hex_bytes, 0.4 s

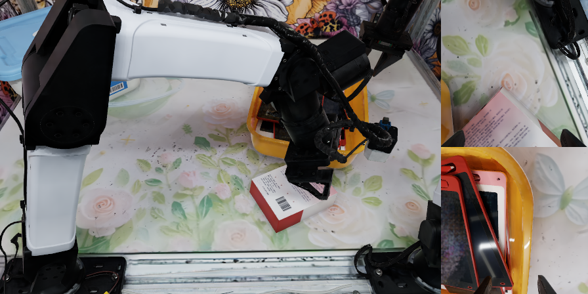R 334 435 631, -17 99 -2, 96 16 -24, 41. L 173 439 330, 42 90 -14, -35 2 -94, 82. Camera 547, -1 75 67, 100 1 0

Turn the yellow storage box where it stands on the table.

7FE8028078087F080E90A8077FC7FE7FC802802215
